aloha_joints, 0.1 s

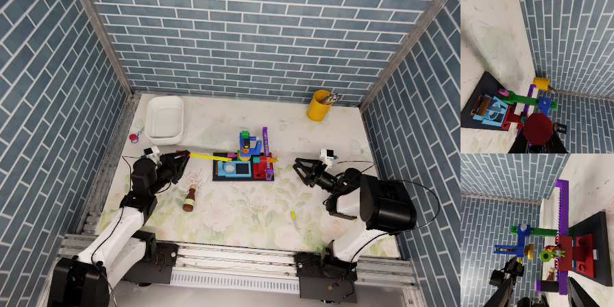R joints -9 103 19 78 -66 77, 328 -204 131, 55 84 -4, 9 -10 -99, 55. L joints -8 51 17 19 22 -85, 301 204 182, 84 -49 -25, 23 -10 97, 18. Camera -107 35 911, 51 2 -86, 7 -100 2
[-0.134, 0.891, 0.294, 0.333, 0.378, -1.492, 0.19, -0.161, 1.803, 0.338, 1.368, -1.158, 1.349, 0.60]

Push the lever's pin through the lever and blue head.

[-0.188, 0.950, 0.249, 0.684, 0.250, -1.523, 0.03, -0.161, 1.803, 0.338, 1.368, -1.158, 1.349, 0.60]
